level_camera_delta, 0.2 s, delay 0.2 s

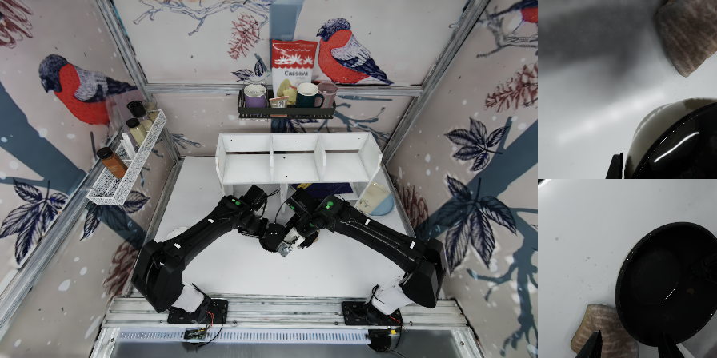R 81 725 322, -36 93 7, -71 -32 62, 40. L -25 759 351, 34 94 8, 91 -30 -30, 9. Camera 889, 0 78 63, 100 0 0

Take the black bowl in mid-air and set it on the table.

R604517549523530505495 L403515472500466500497
